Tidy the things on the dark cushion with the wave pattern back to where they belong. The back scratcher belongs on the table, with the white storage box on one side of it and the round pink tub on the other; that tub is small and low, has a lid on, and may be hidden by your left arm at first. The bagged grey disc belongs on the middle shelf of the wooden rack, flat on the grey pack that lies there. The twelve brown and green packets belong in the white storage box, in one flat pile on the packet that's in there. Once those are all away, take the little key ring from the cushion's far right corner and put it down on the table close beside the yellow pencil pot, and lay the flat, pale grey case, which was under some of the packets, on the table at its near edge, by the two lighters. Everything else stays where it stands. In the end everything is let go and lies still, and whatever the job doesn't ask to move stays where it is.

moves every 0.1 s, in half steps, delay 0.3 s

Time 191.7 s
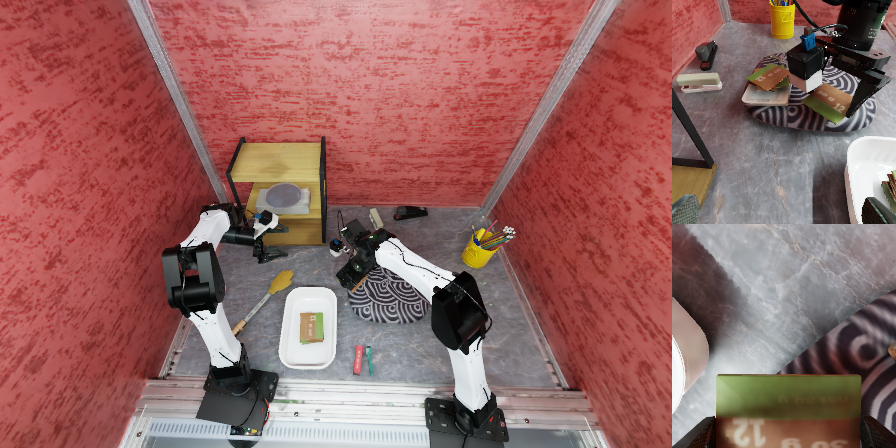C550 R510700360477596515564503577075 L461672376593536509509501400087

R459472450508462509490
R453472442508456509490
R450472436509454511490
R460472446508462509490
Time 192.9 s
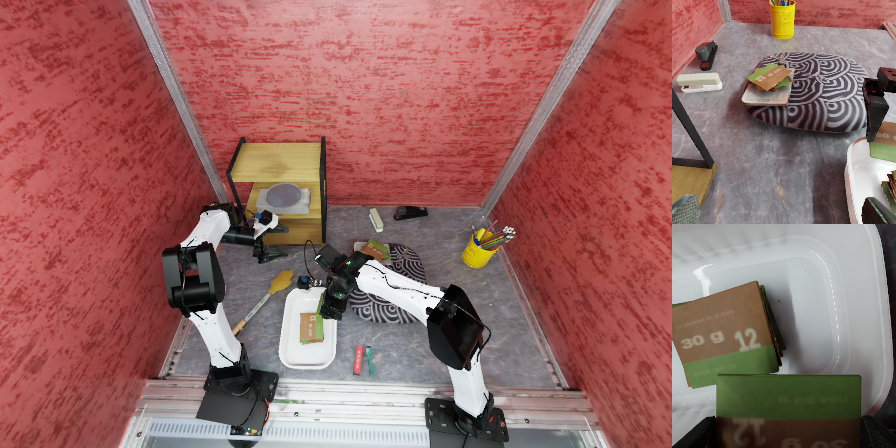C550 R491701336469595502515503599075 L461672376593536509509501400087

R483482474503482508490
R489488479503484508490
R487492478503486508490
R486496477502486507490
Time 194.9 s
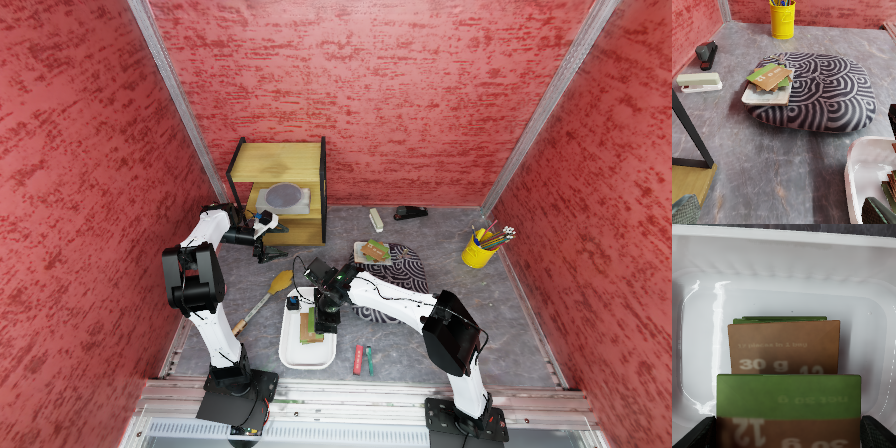C550 R484703327465594497493501600075 L461672376593536509509501400087

R501504501
R501504501
hold
hold
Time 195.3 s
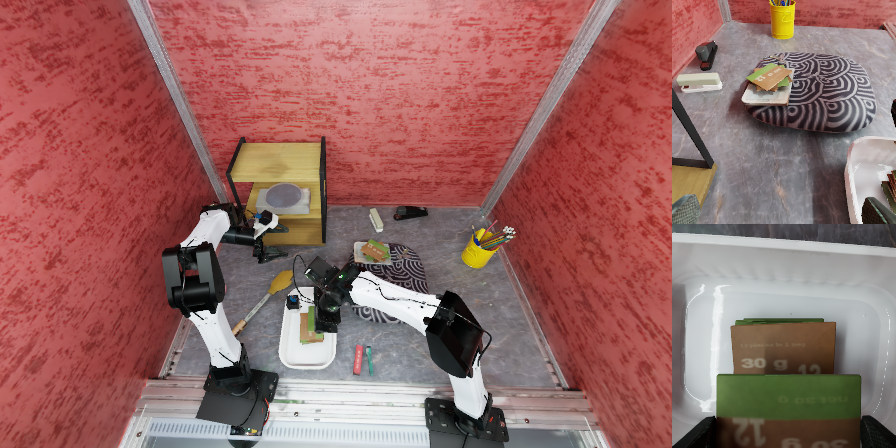C550 R484701327464593498493500600075 L461672376593536509509501400087

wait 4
R486514498
R471522496
R464526495
R463534496
R467532500
R471526506
R472520507
R476516508
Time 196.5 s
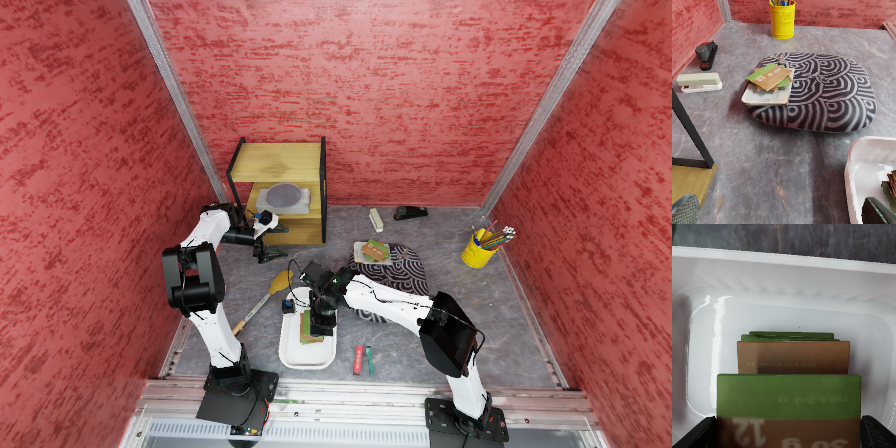C550 R481704325464593496491501600075 L461672376593536509509501400087

R482520508
R488524508
R491528508
R492528506
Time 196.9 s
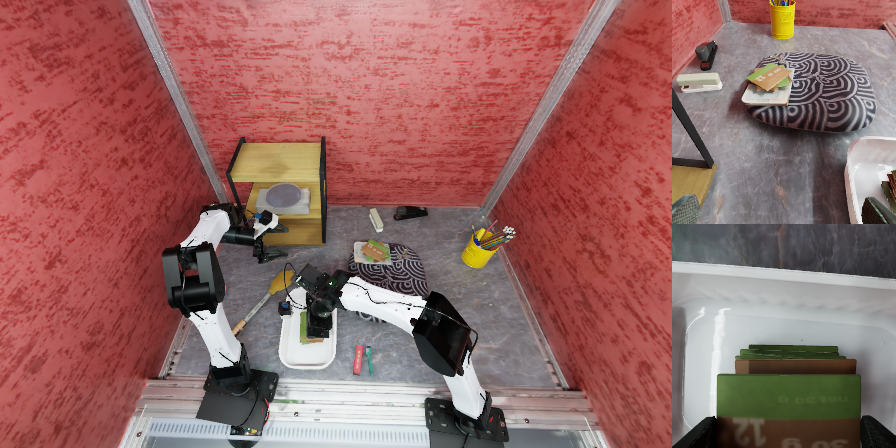C550 R478706325463593496492501600075 L461672376593536509509501400087

R496528504
R499528501500502494490
R499528501500502494490
R500526500500502494490
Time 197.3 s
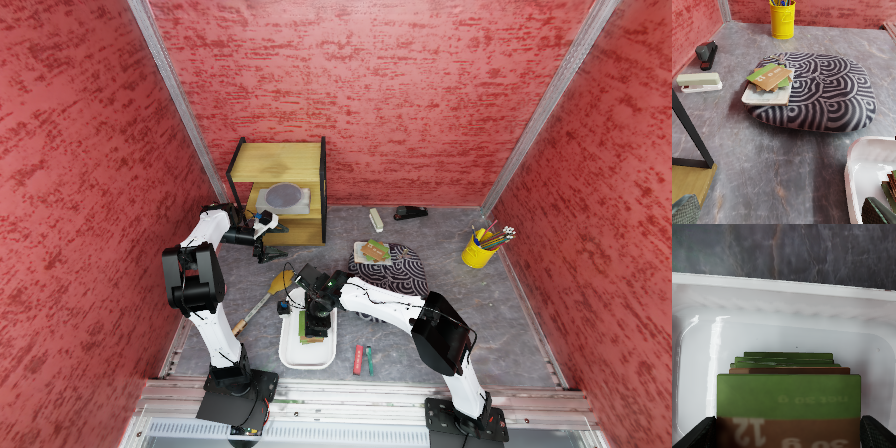C550 R477706326462592497492499600075 L461672376593536509509501400087

R501528501498502493490
R503524500498502493490
R503514500
hold
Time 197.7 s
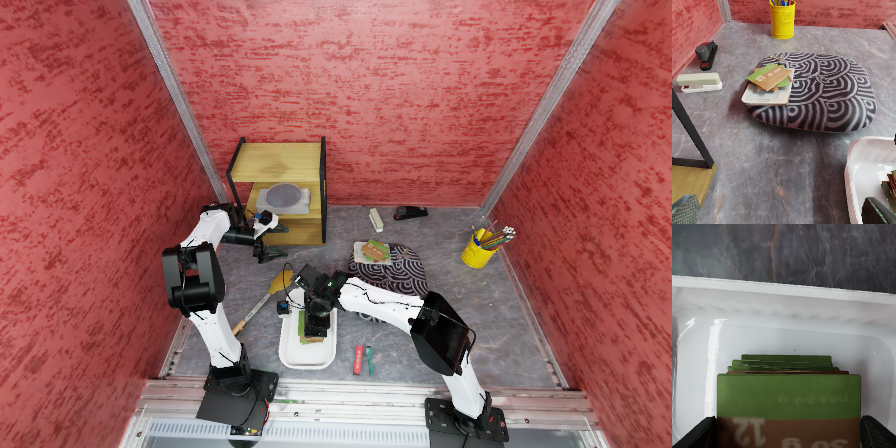C550 R476707326462592498492499600075 L461672376593536509509501400087

R499494501
R499494501
R499494501
R499494501
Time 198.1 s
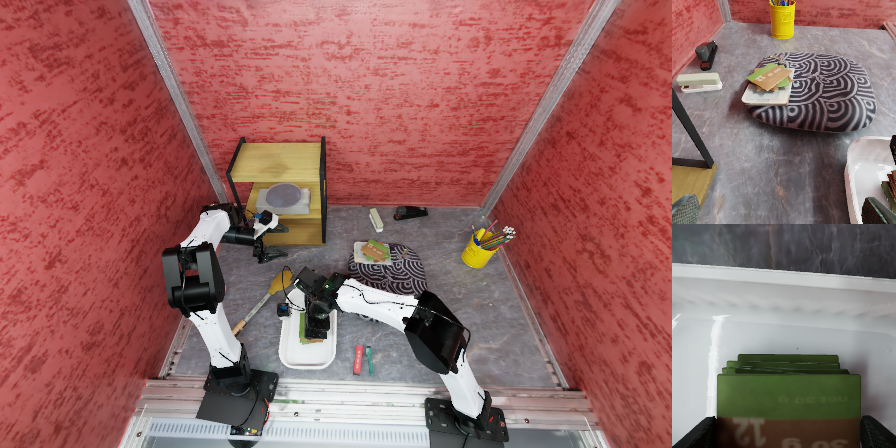C550 R477710326465593497493500600075 L461672376593536509509501400087

R499494501
R499494501
R499494501
R499496501
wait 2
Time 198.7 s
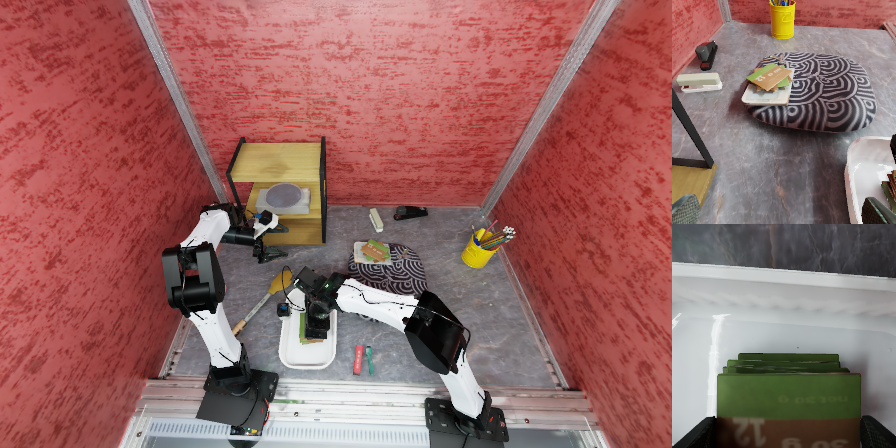C550 R477710326465594497493500600075 L461672376593536509509501400087

hold
R500498500501500501514
R500498500501500501513
R500498500501500501510
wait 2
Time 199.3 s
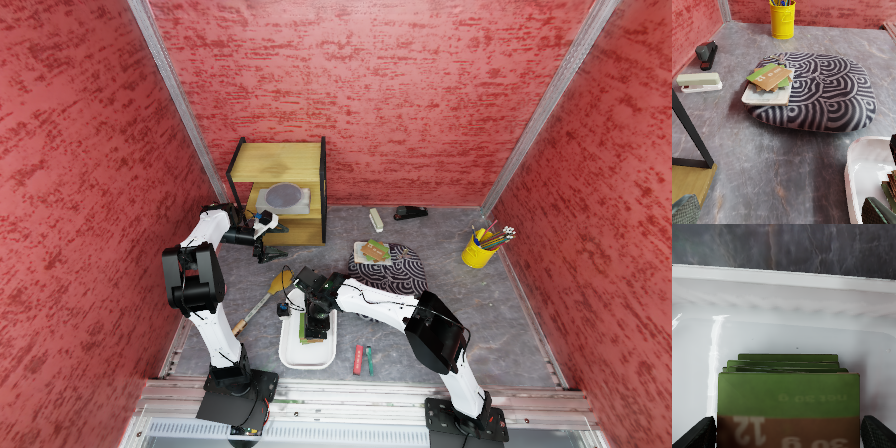C550 R477710326465594497493500600081 L461672376593536509509501400087

hold
R500470500
R501442499
R512422508500504500500
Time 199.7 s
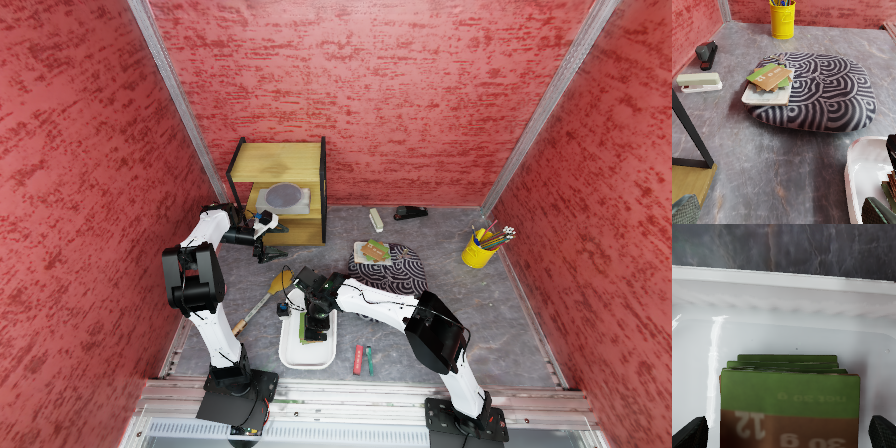C550 R477710326464593497493500600086 L461672376593536509509501400087

R519410517500506503500
R543430536500512500500
R564454552497518497500
R565474553496518496500
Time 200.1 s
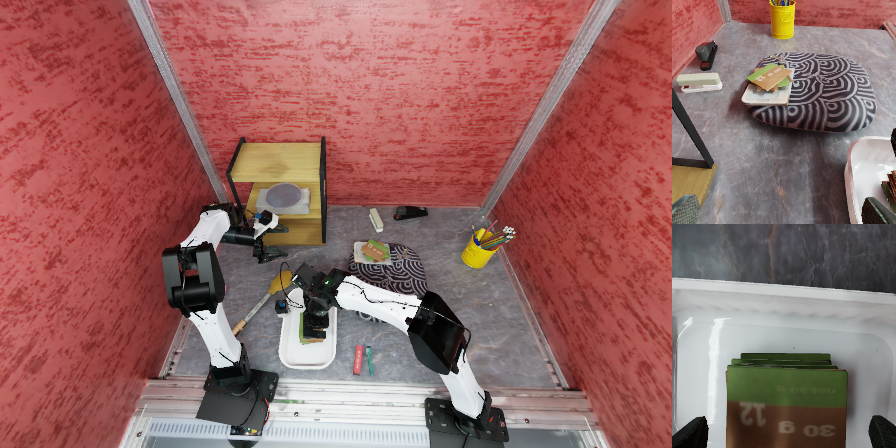C550 R476704326464593498493500600086 L461672376593536509509501400087

R565482553497518497500
R562482550499516499500
R558480546500516500500
R562482547499516499500
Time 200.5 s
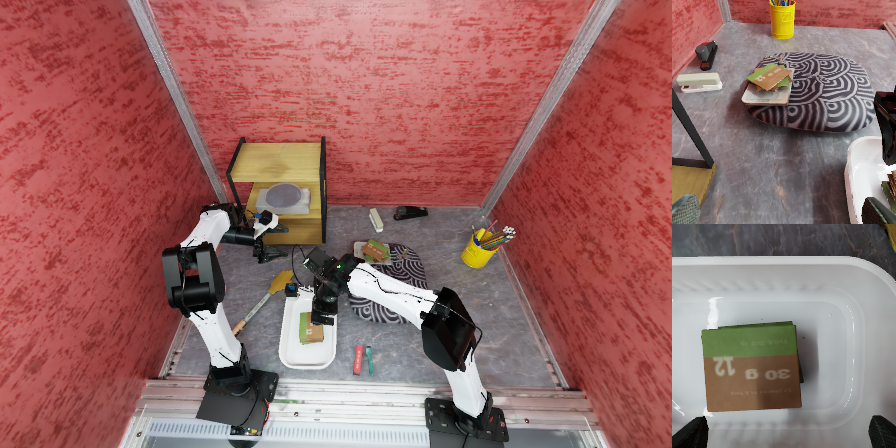C550 R484698335465593501502500600086 L461672376593536509509501400087

R567486551497516497500
R564488546497514497500
R564486549499516499500
R563482553500516500500
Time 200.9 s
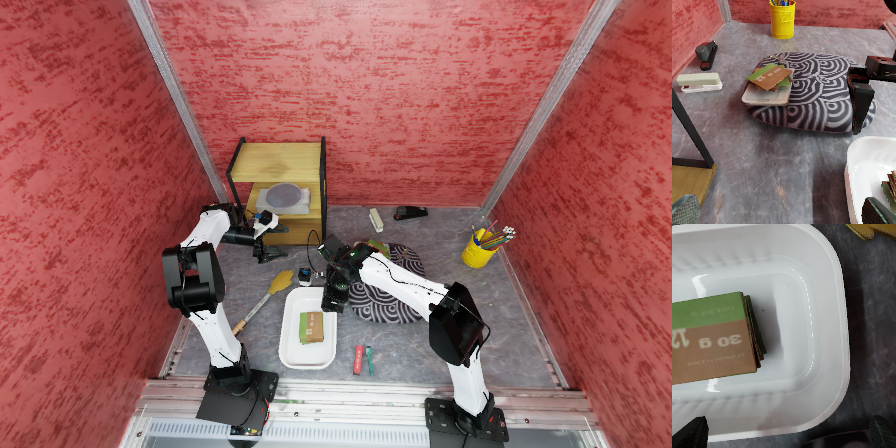C550 R492696343465593505513500599086 L461672376593536509509501400087

R555480549500514500500
R558476555500514500500
R559476558500514500500
R554484551499512499500
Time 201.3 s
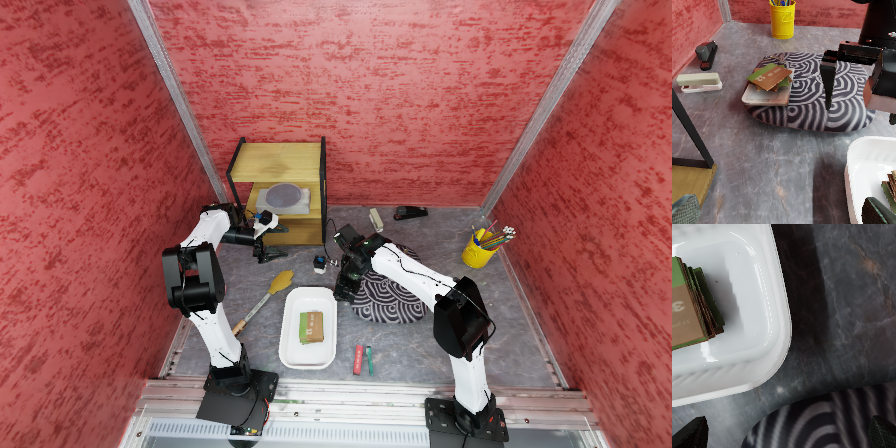C550 R503696352467594507523501597086 L461672376593536509509501400087

R558496552497514497500
R561508552494514495500
R557514548493514496500
R561514552491516495500
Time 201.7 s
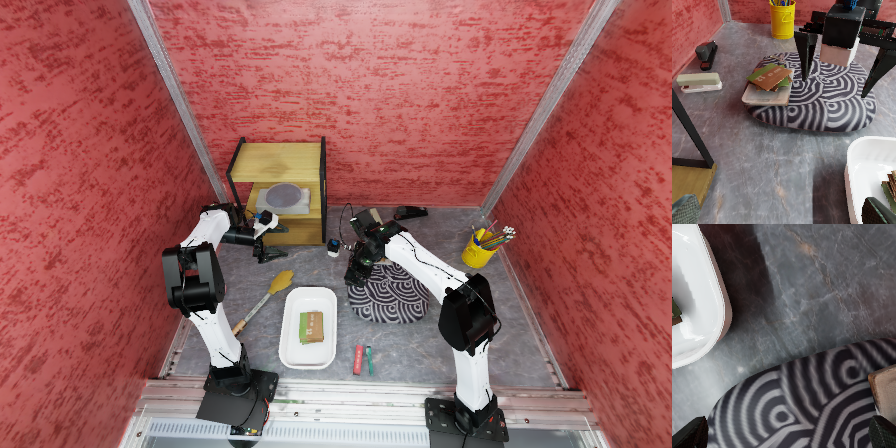C550 R512691362466593513533498594086 L461672376593536509509501400087

R563512553491516495500
R557510551493514496500
R559512548493514496500
R556514542491514495500
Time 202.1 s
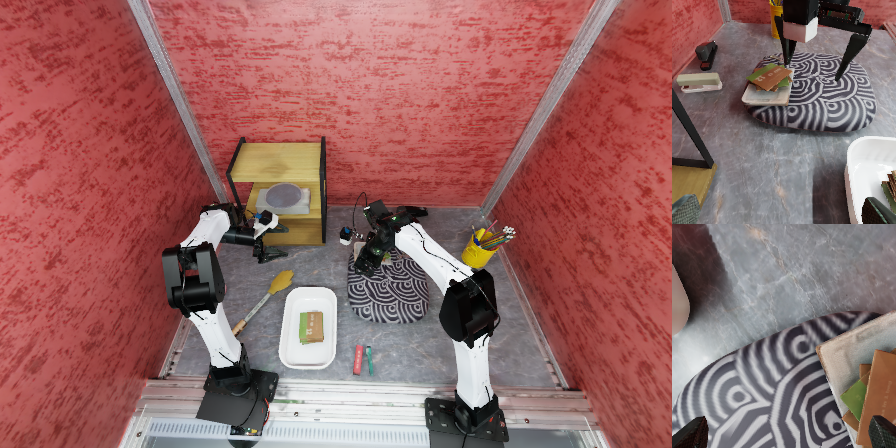C550 R520690371468593516542499591086 L461672376593536509509501400087

R550514540491512495500
R543516530491510495500
R538522520491508495500
R532526515491506495500
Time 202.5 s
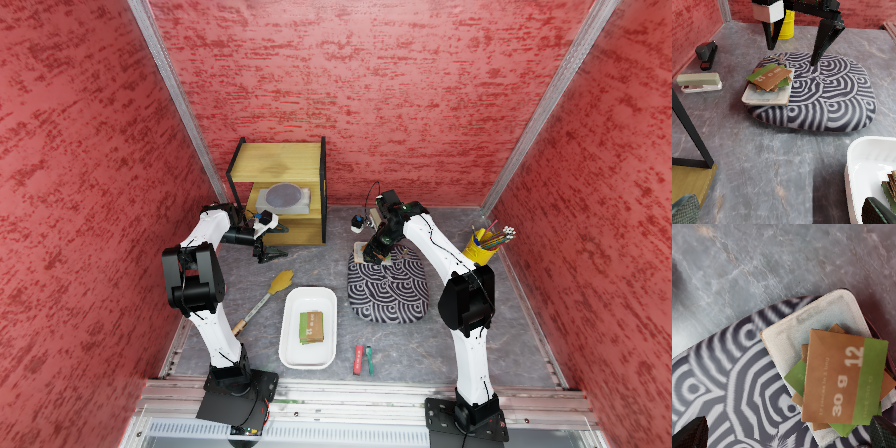C550 R529688380470593519550498587086 L461672376593536509509501400087

R528528514493506496500
R524526516493506496500
R522524514493504496500
R521524516494504498500
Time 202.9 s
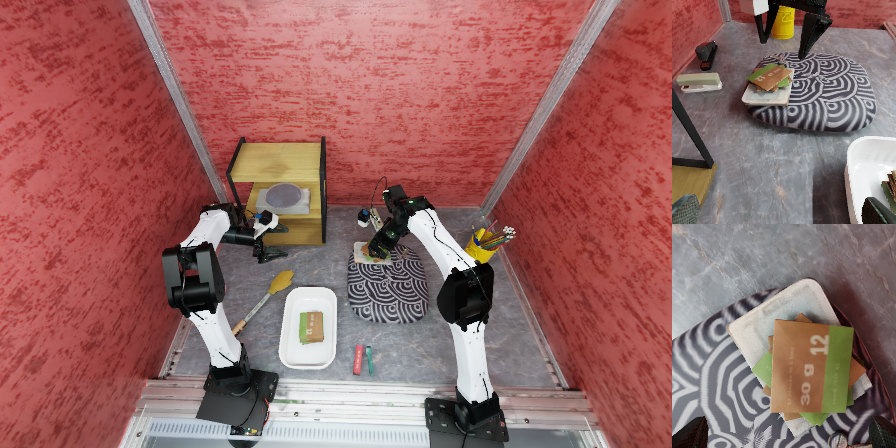C550 R534688384472594520554498584086 L461672376593536509509501400087

R522524511494504498500
R522524511491506498500
R517524507493504499500
R512524505494502498500
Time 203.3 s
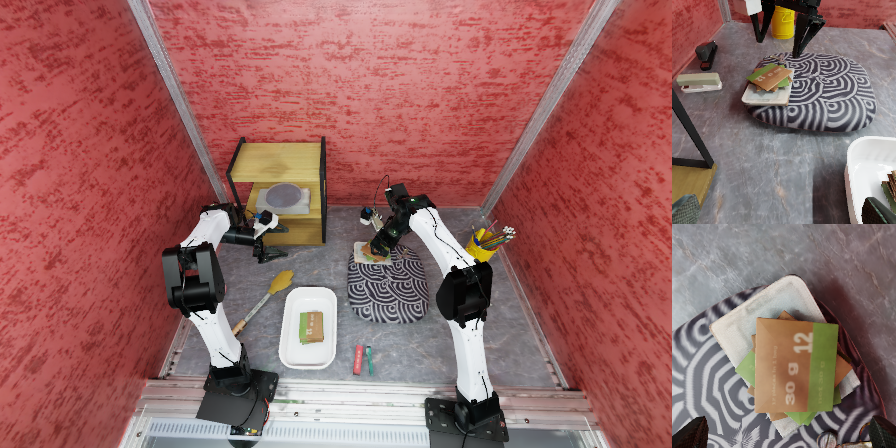C550 R536689387472594521556498583086 L461672376593536509509501400087

R510524498491502498500
R507524498491500498500
R507524498491500498500
R508524500494500498500
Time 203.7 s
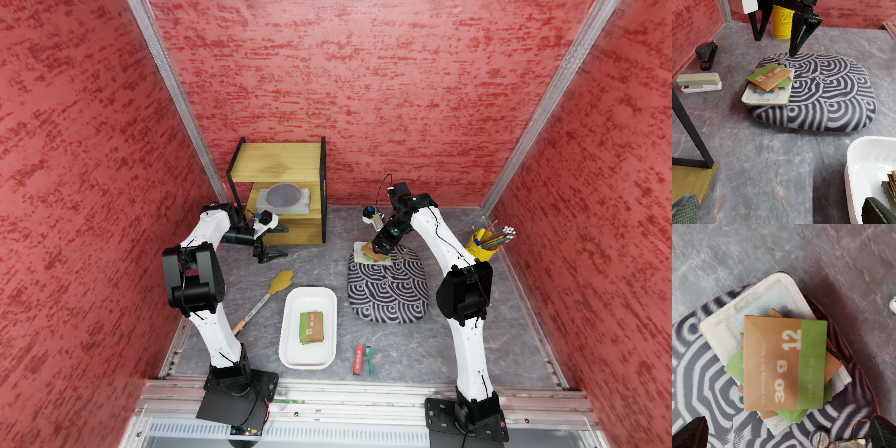C550 R537689388473594521557498582086 L461672376593536509509501400087

R507520498
R507512498
R504510498
R503510497
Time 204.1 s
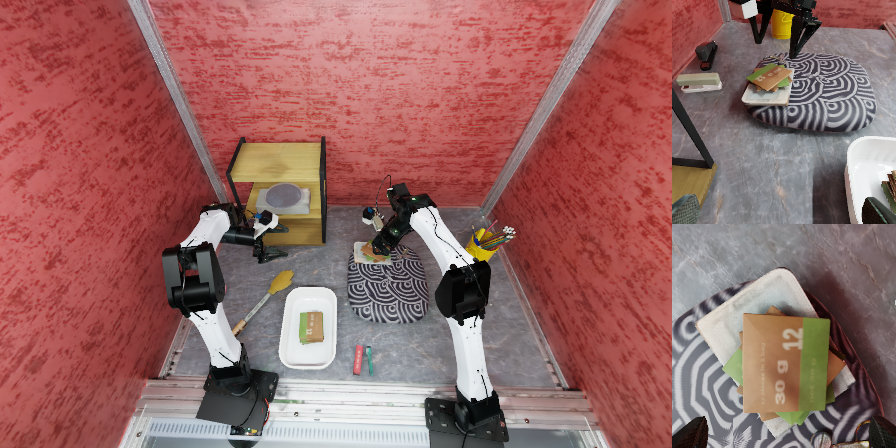C550 R538691388473594520557499582086 L461672376593536509509501400087

R501508499
R501506499
hold
hold
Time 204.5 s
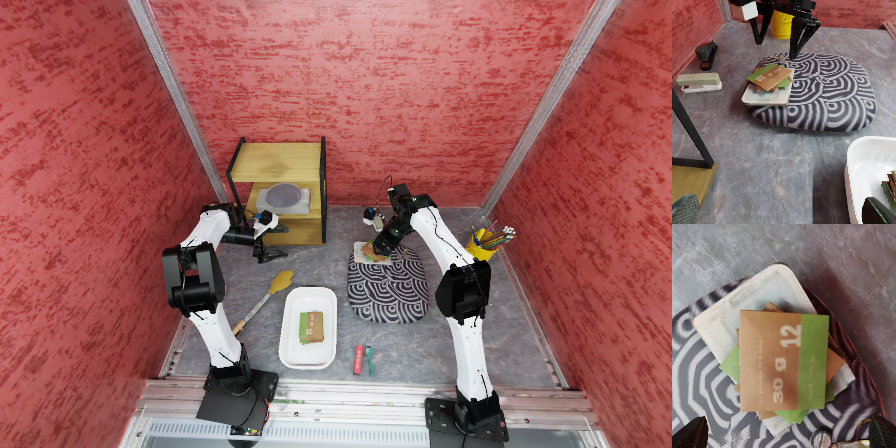C550 R538691388474595519557500582086 L461672376593536509509501400087

R499496501
R499496501
R499496501
R499496501
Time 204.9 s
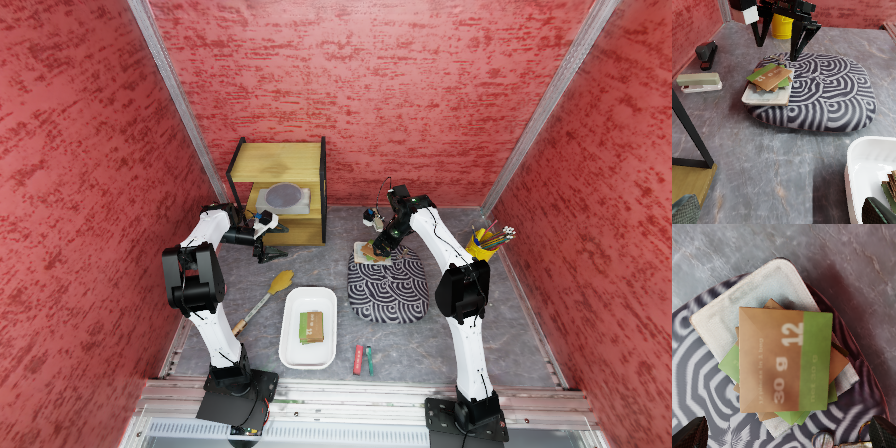C550 R538692388474595518557500582086 L461672376593536509509501400087

R499496501
R499496501
R499496501
R499496501
R499496501
R499496501
R499496501
R486512509497504503500
R477524514495506506500
R470534519492506506500
R474536511489506506500
R473532503490504505500
R476524494492504506500
R474518493493502507500
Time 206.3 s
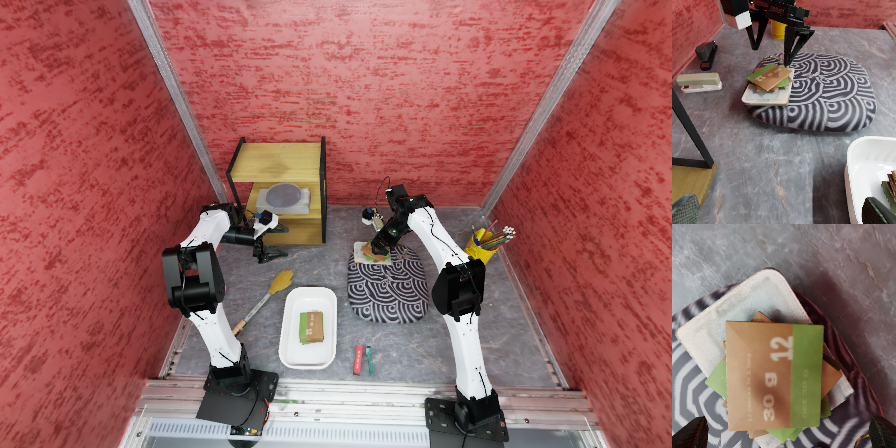C550 R537695391474595519559500581086 L461672376593536509509501400087

R477518496495502506500
R480524495493502505500
R480530495493502505500
R480534495493502505500
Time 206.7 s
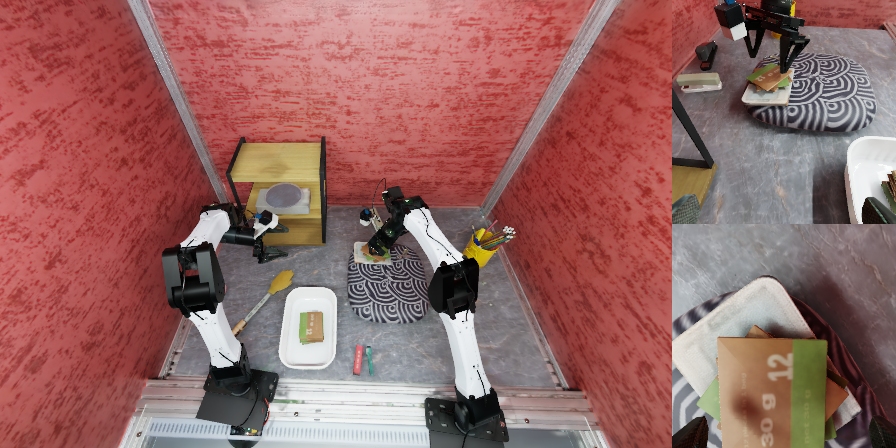C550 R536698392473595518560502580086 L461672376593536509509501400087

R480532495493502505500
R481526494493502505500
R484522494493500505500
R485518492493500505500
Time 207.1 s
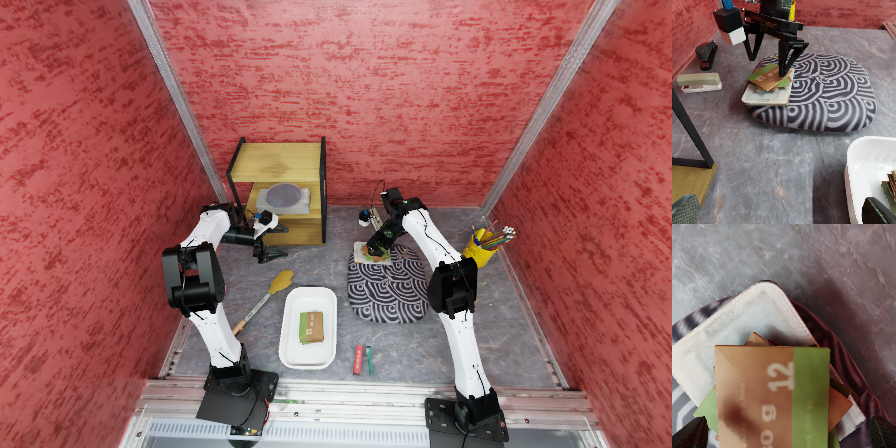C550 R535700392473595518560502580086 L461672376593536509509501400087

R485518492493500505500
R485516492493500505500
R485516492495500503500
R488514492495500503500
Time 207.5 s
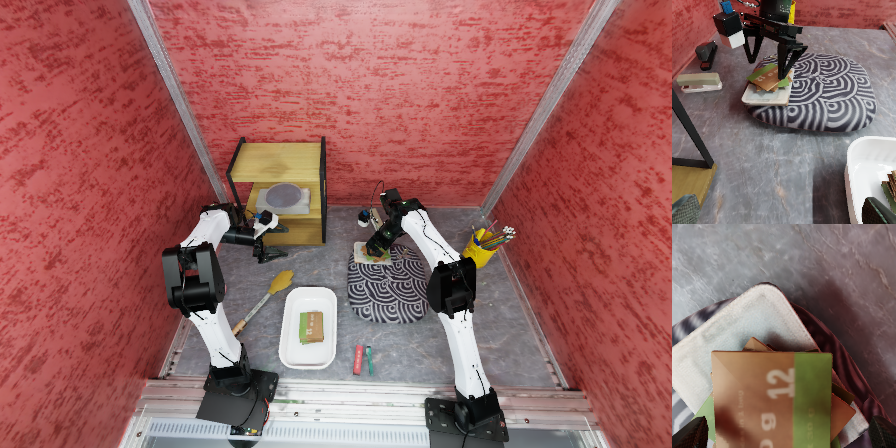C550 R534701393473595518560502580086 L461672376593536509509501400087

R491508495
R496504496
hold
hold
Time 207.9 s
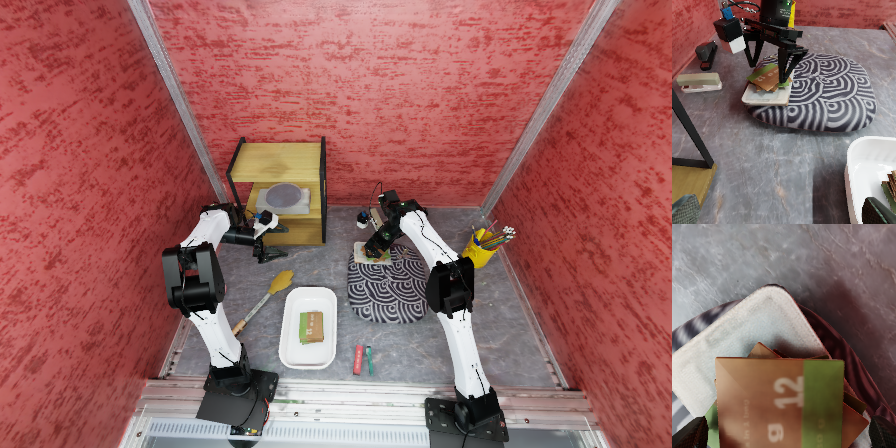C550 R533702392472595516560505580086 L461672376593536509509501400087

hold
hold
hold
hold
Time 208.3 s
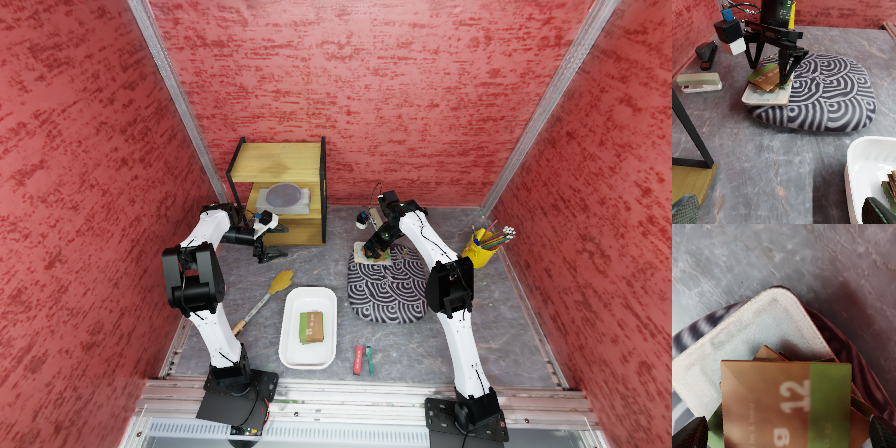C550 R532703392471595515560506580086 L461672376593536509509501400087

R500502500
R501502501500500500471
R500502500500500500471
R501498501501500499484
R501500501500500500491
R501498501500500500491
R501498501500500500491
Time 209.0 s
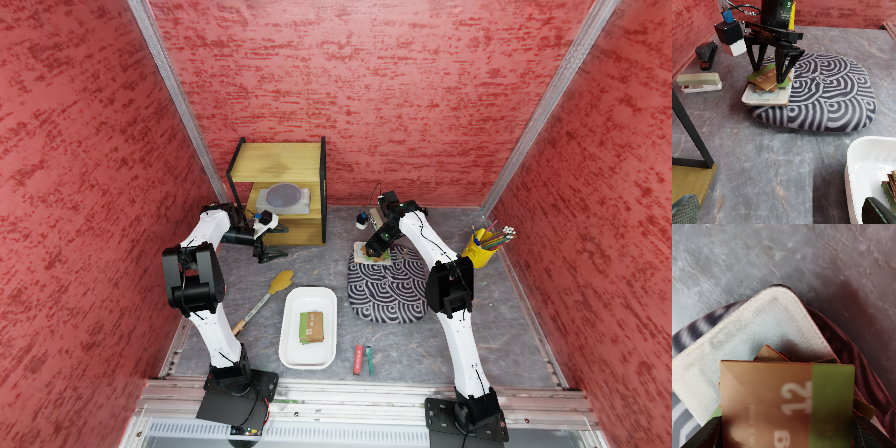C550 R532703392471595515560506580067 L461672376593536509509501400087

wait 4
R497474495503502500490
R492450488
R475448467503510500490
R460448448506516500490
R449456431506522500490
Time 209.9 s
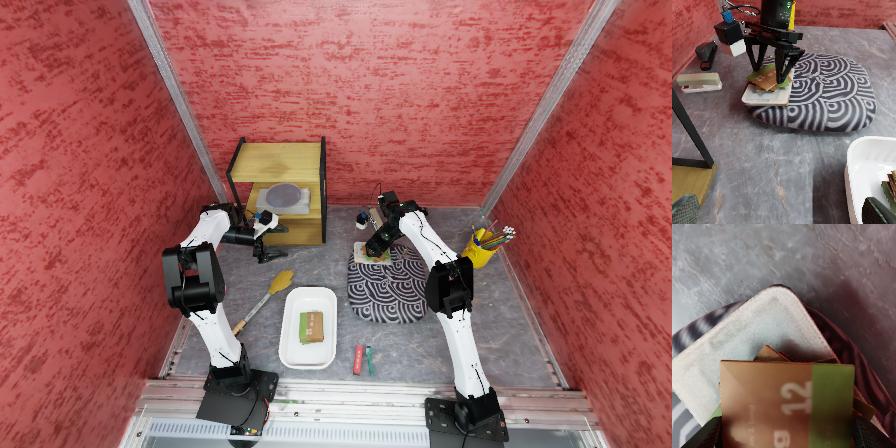C550 R532703391471595514560506579067 L461672376593536509509501400087

R444452431511528502490
R458454463514524502490
R463460472517528502490
R462462471517530502490
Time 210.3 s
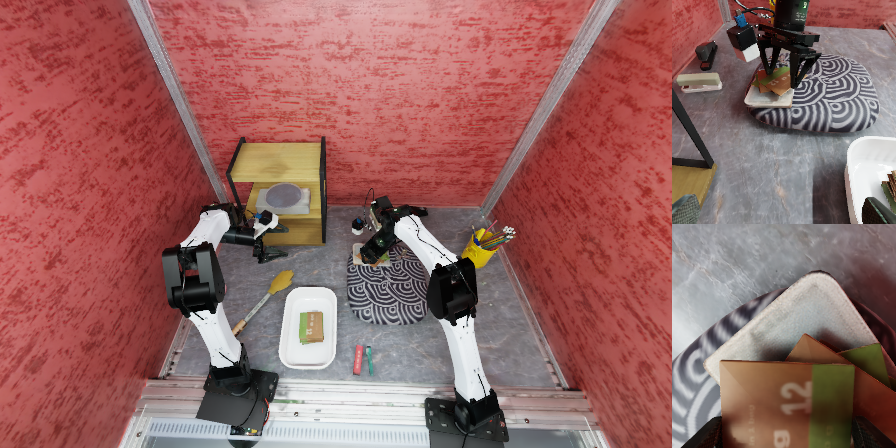C550 R527702382474596512565508576067 L461672376593536509509501400087

R479466476513526501490
R467458468516526501490
R460456464519528503490
R474462469516524501490
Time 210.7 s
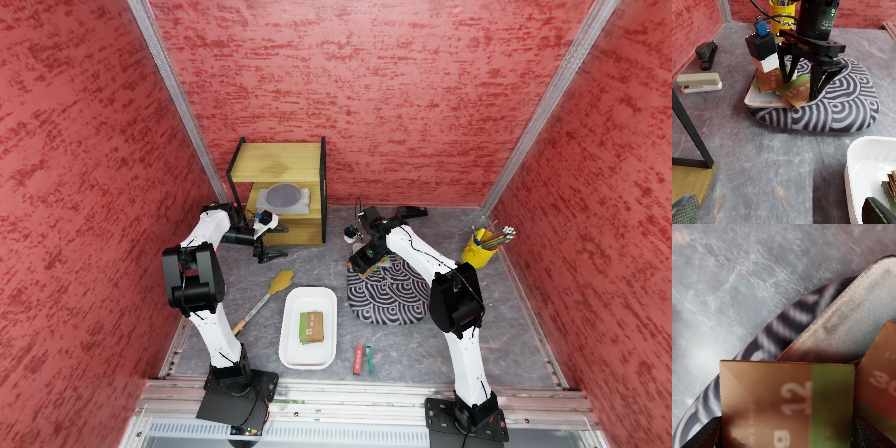C550 R520702373476596514572508569067 L461672376593536509509501400087

R468460464516526503490
R464460465516530503490
R479464473514526502490
R470462465514528502490
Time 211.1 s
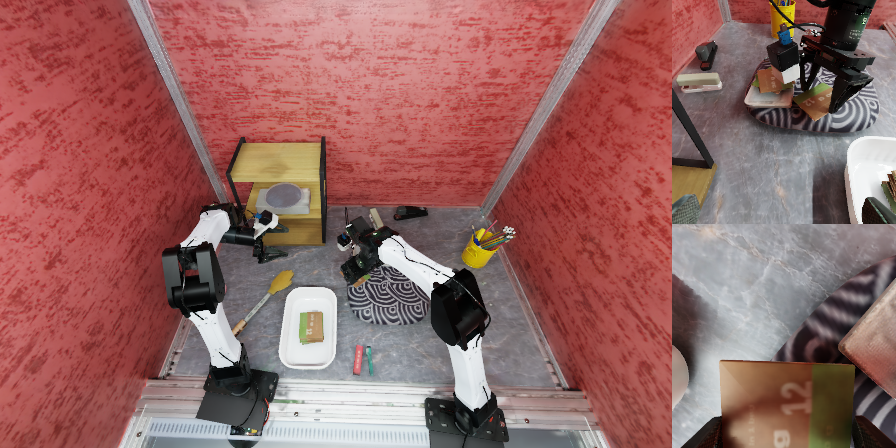C550 R513702365478596517578506563067 L461672376593536509509501400087

R465464458516530503490
R478464470514526502490
R471464463514528502490
R468462461516532503490
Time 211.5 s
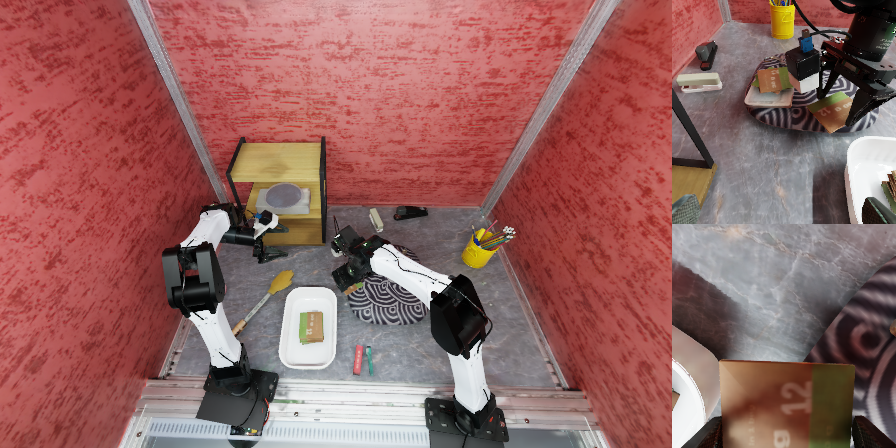C550 R507701358481596520584505555067 L461672376593536509509501400087

R481464473516528503490
R475464462514528502490
R471464458514532502490
R481464473514528502490
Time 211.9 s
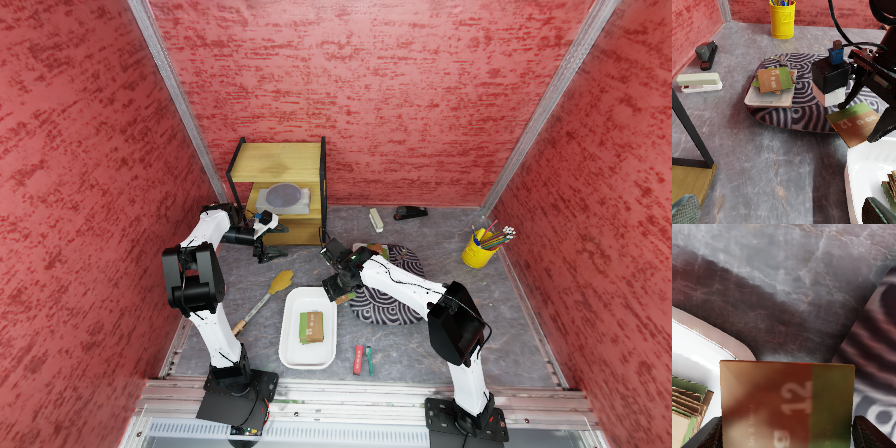C550 R501702349485596523589503546067 L461672376593536509509501400087

R475464462513528504490
R471464461513530504490
R480464474514528502490
R473466468514528502490
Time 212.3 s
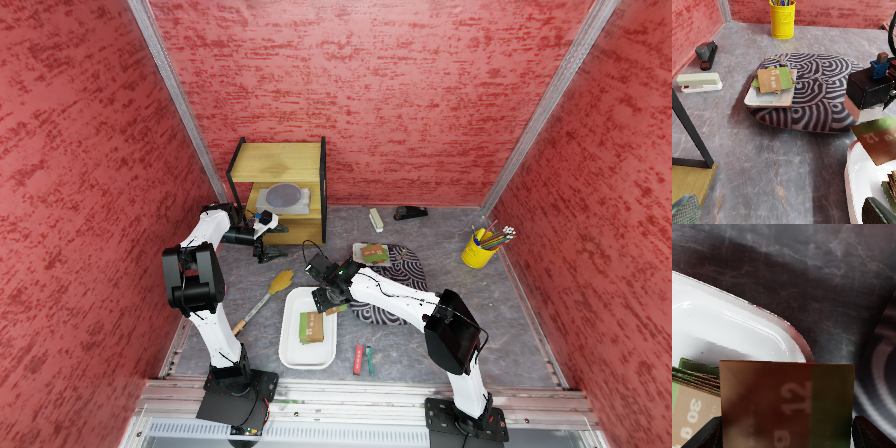C550 R494702341488596525593502538067 L461672376593536509509501400087

R472474462513530501490
R483482474510528498490
R481488470508526497490
R489492477510526495490
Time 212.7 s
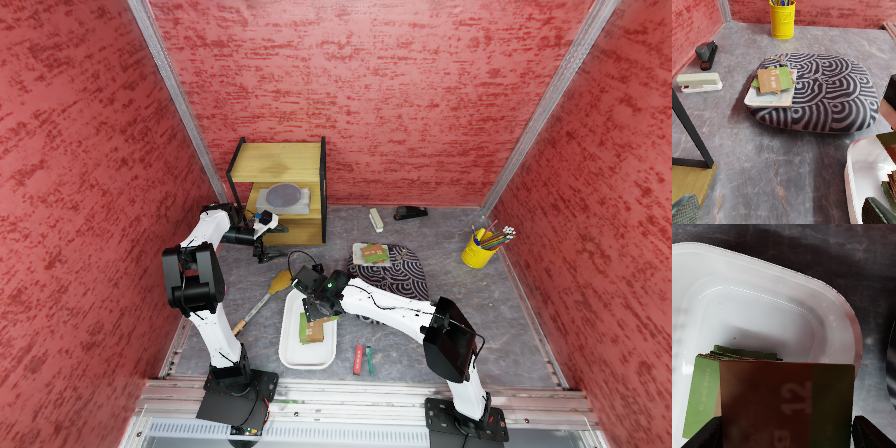C550 R489699333489595528596503528067 L461672376593536509509501400087

R489490479510524495490
R490488481510522495490
R498488490511516497490
R504492498511514497490
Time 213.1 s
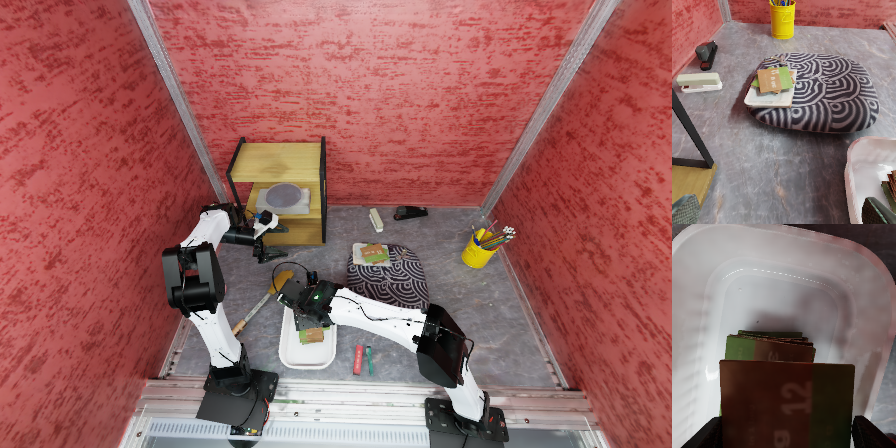C550 R483699327492595529598502519067 L461672376593536509509501400087

R507496501511512497490
R504500501510510495490
R501504499510510495490
R499504499510508495490
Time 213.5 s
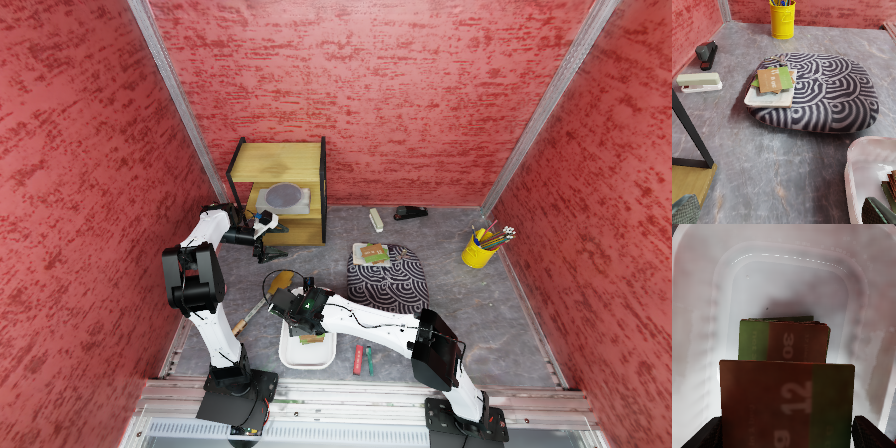C550 R481699323494595530599502513067 L461672376593536509509501400087

R497500500510508498490
R499494504511508499490
R502490507511506499490
R503488511511506499490
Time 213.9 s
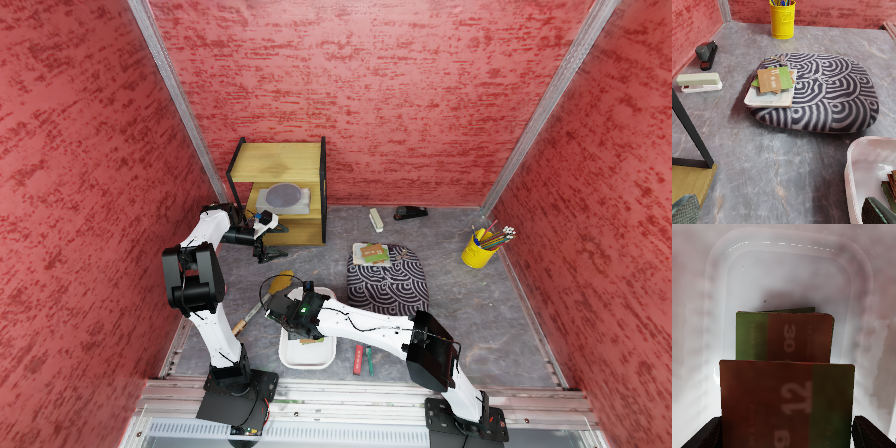C550 R480701321496596529599501510067 L461672376593536509509501400087

R503488511513504498490
R503488511513504498490
R505488512513502498490
R503488511510502498490
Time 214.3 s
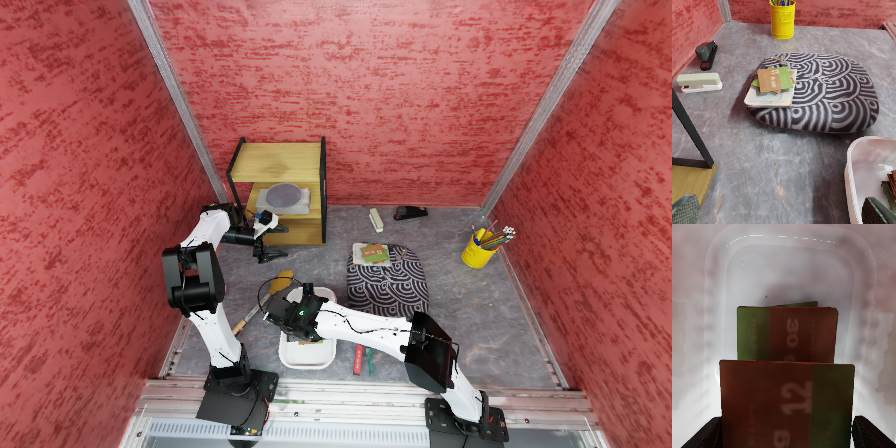C550 R480702320497596529600501508067 L461672376593536509509501400087

R502490510506502500490
R500492506
R501494501
hold
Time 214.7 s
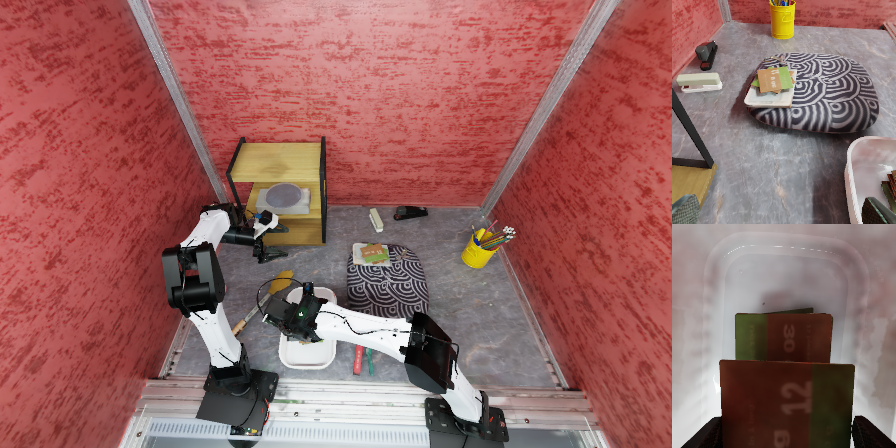C550 R480701321498594533600500507067 L461672376593536509509501400087

hold
hold
R499508513
R496516523
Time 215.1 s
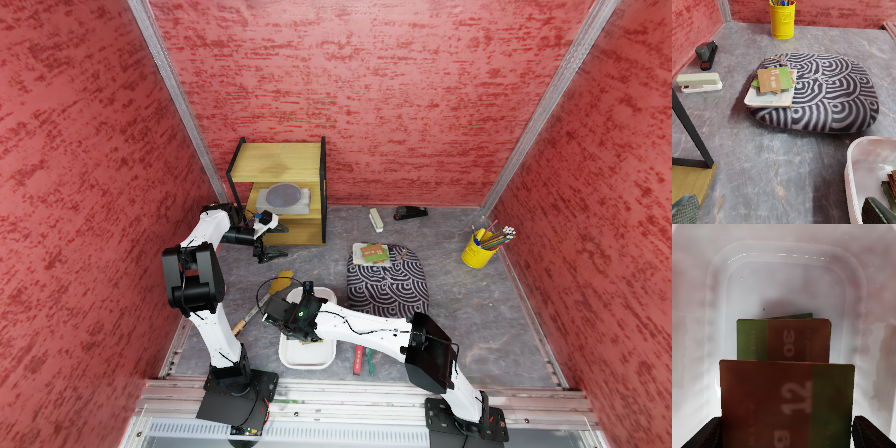C550 R480701322498594534600500507067 L461672376593536509509501400087

R493522529
R490528529
R490530526
R490526520
R487522518
R490522515
R491526510
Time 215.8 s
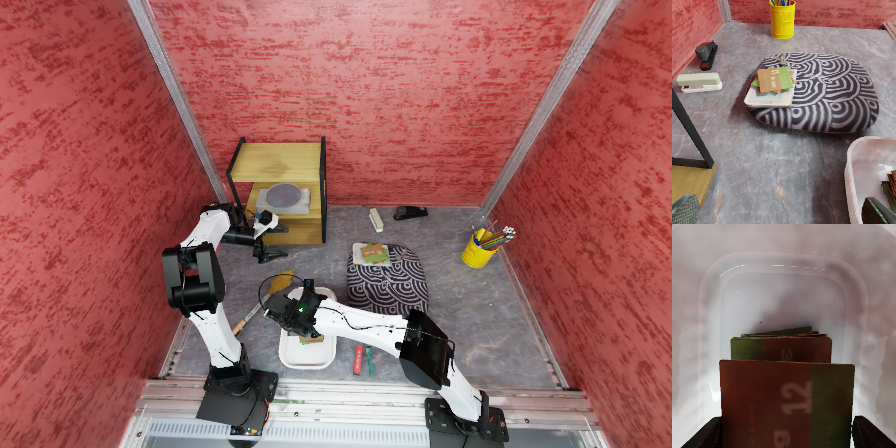C550 R480704325499594535600499505067 L461672376593536509509501400087

R493526507
R496526504
R500526503
R501526501
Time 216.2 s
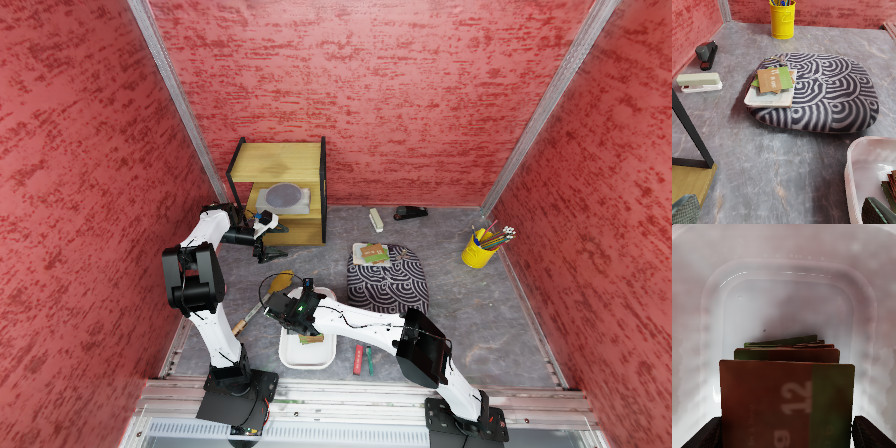C550 R479705327498594535600500506067 L461672376593536509509501400087

R504526501497496495490
R504526501497496495490
R504524501497496497490
R504520501
